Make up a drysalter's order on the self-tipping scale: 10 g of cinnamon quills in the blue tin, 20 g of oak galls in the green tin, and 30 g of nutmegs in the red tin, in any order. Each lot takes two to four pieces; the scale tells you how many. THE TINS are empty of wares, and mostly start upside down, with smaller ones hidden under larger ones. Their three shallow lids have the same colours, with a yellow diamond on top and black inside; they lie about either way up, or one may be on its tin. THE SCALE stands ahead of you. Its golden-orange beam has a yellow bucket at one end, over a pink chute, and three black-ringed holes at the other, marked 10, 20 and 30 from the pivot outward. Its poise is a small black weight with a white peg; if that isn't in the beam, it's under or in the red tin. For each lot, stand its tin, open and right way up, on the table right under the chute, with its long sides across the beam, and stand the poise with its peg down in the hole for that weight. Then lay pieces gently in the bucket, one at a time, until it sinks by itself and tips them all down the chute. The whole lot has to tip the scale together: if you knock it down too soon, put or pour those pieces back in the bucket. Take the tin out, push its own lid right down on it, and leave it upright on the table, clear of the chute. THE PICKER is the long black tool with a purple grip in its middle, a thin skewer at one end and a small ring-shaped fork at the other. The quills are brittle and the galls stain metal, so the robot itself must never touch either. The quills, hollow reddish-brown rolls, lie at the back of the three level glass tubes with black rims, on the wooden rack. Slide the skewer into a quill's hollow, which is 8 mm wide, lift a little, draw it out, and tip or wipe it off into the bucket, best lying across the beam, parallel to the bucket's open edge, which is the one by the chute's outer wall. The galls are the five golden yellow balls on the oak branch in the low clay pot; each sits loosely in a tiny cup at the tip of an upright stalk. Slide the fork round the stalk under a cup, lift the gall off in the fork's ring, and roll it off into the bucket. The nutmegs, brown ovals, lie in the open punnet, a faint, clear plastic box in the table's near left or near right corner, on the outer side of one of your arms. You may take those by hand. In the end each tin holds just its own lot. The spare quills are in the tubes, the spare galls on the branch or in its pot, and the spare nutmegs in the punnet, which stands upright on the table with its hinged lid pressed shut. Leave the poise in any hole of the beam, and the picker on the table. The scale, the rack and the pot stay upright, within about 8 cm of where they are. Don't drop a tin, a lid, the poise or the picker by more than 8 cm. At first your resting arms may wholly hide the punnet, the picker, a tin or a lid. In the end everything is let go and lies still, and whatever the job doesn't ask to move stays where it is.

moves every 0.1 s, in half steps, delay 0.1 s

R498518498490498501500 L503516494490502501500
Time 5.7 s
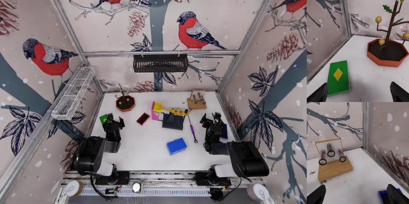C550 R599687371539511591592504460091 L420697372464525590593506536090

R497534495480498501500 L503532490482502499500
R490542488467494501500 L509536481468506497500
R486538484459490502500 L512530473460508496500
R482518483461488504500 L516508474460512494500
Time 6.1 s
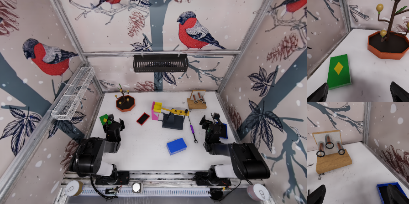C550 R598692369537522590592499462091 L421701370466535587594510533090

R480510485459488506500 L518498474460512494500
R479510481457486506500 L519502468456514494500
R479514475452486507500 L521504465453514493500
R477510466450484507500 L522498459451516491500
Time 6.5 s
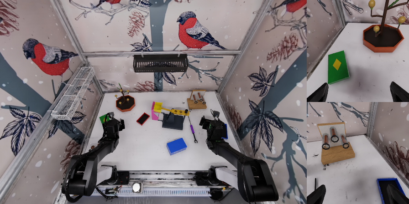C550 R596689367531536588595495469091 L424696368473548583596512525090

R475506462448484509500 L523490455449516490500
R474500458446482508500 L524484449447516490500
R473498452444482508500 L525480443445516490500
R472494445440480509500 L525478437441518489500
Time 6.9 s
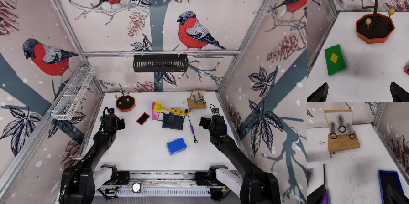C550 R592685364522555581597493478091 L427689364482565574598511515090

R471490439438480509500 L524474431439520491500
R471486433436478509500 L525468427435522490500
R470488429432476508500 L527470423433522490500
R469488425428476510500 L530466421431524488500
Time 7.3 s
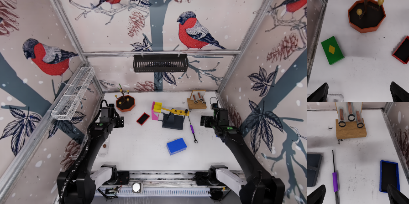C550 R588678359512574566599494489091 L431679359491581558600508504090

R467482420426474509500 L530462419431524488500
R469474425428474510500 L526458431437522489500
R468468427430474508500 L525456441445520490500
R474468444444478508500 L516466458461514492500
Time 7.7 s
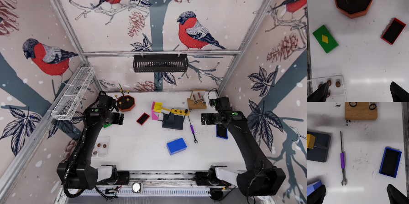C550 R584671355502590543600497502091 L435670354500593537600503492090

R478472456455482505500 L512472473473510494500
R486480472471488504500 L505486482484506498500
R492484489484494502500 L501492492492502499500
R494492489492496501500 L499498492
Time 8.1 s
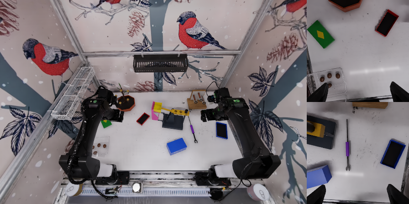C550 R582666353499596529600499507091 L436666353503596529599501488090

R496496489494496501500 L499498494
R494498489494496501500 L499498494
R494498489496496501500 L499498494
R495498491 L499498494
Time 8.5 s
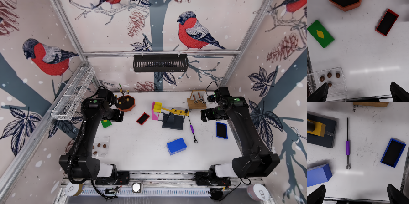C550 R582666353498596529600499507091 L436666353503596529599500488090

R495498491 L499498496
R495496493
R497496495
R496498497
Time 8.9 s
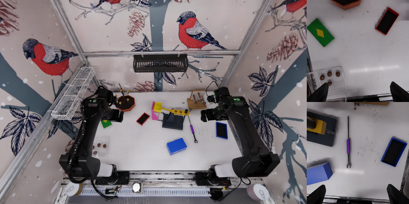C550 R581666352498596528600500508091 L436666353503596528599500488090

hold
hold
hold
hold
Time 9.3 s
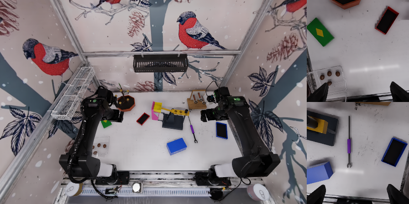C550 R581666352497596527600500509091 L436666352503596528599500488090

hold
R500502500500496498500
R498502502500494498500
R488508498501480496500
R479514495501468494500
R460530486499446492500
R448536480501432492500
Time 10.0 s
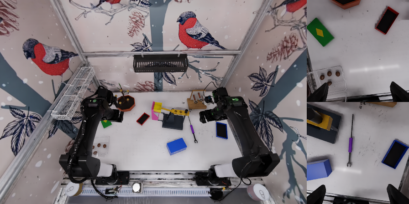C550 R578668351496597525597498523091 L436666352503596528599500488090

R437540475501420492500
R433540474503416492500
R429542473503412492500
R429544471503412492500
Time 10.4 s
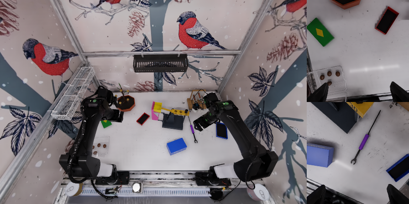C550 R567676345491598518579496561091 L436666352503596528599500488090

R429544471503414492500
R429546471503414494500
R430546469503414494500
R432550470503414494500
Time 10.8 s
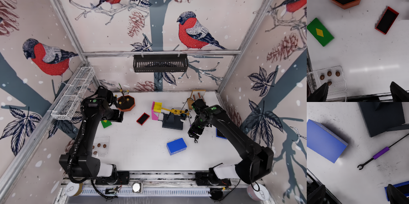C550 R555684340488599512544495590091 L436666352503596528599500488090

R430554469501414494500
R430558469499414494500
R434556468497420493500
R438554467495424493500
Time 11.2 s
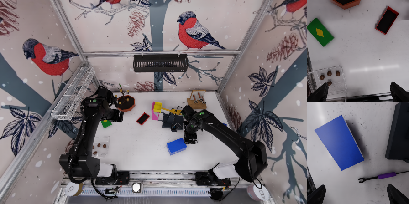C550 R544692334488599505500495600091 L436666352503596528599500488090

R450546470495436495500
R460540472495448495500
R475530478494466497500
R485524482494478497500
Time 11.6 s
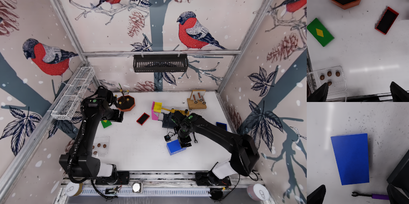C550 R536698330490600500470497595091 L436666353503596528599500488090

R494516487496490497500
R500512488496496497500
R503510490
R505510493
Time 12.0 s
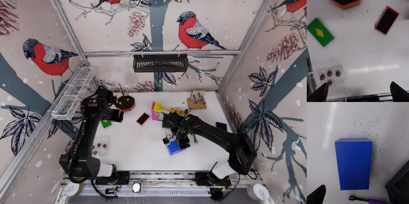C550 R534699330491600499466497594091 L436666353503596528599500488090

R507510493
R507508493
R507506493
R505504497
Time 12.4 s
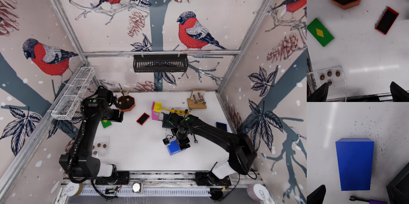C550 R535700329491600499466498594091 L436666353503596528599500488090

R503504496
hold
hold
hold
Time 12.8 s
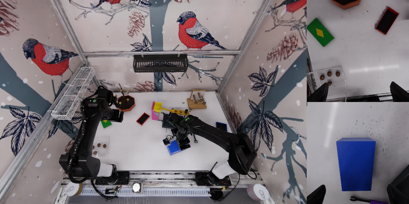C550 R535700329491600498466499594091 L436666353503596528599500488090

hold
R497502504500500502500
R493504509503500505500
R492524515505500507500
R489546519507500507500
R488564514507500507500
R486570512505500505500
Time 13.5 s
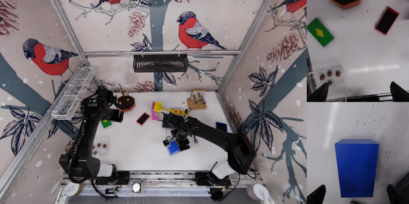C550 R535707328491600497466500594091 L436666353503596528599500488090

R489556508503502505500
R489542508504502503500
R493522507504502503500
R495512505502502502500
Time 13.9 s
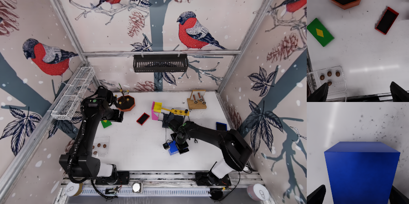C550 R536716327492600496465501594091 L436666353503596528599500488090

R495504505
R495502505
R495500503
R497500504
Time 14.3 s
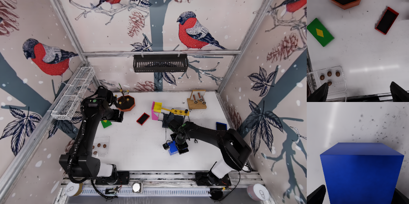C550 R536716327492600496465501594091 L436666353503596528599500488090

R497500504
R497500504
R497498504
R497498504
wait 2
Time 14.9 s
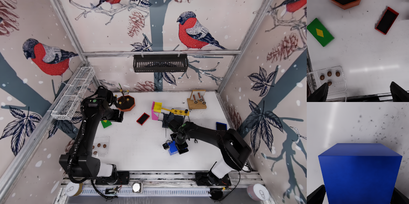C550 R535716328492600497466500594091 L436666353503596528599500488090

R500498502502500500471
R500498502500500500471
R500498500500500500484
R500498500500500500493
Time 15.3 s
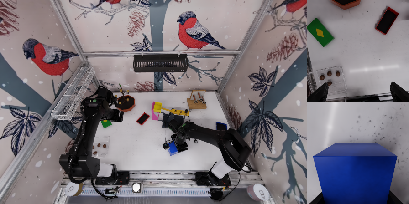C550 R535716328491600497466500594069 L436666353503596528599500488090

R500498500500500500493
R500498500500500500493
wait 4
R507496493498500498490
R512494488495500495490
R517470482493500493490
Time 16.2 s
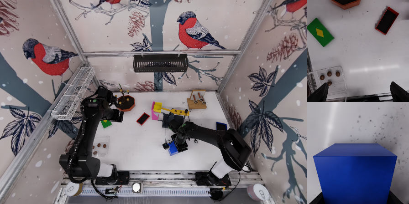C550 R535716328491600497466500594069 L436666353503596528599500488090

R524444475489500490490
R519414481493500493490
R512392488
R519400497500504500490
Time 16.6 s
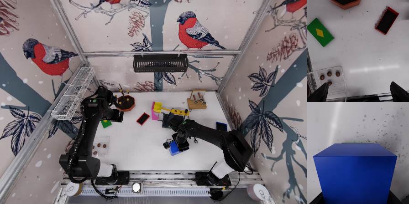C550 R536707327494600494466503594069 L436666353503596528599500488090

R528416500502510502490
R565446499502520502490
R592464503501530504490
R627482502503542505490
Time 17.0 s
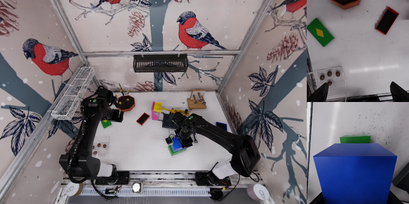C550 R543696329491600498476500597069 L436666353503596528599500488090

R650500498502548502490
R660514497502550500490
R658522501504548501490
R652530500504546499490
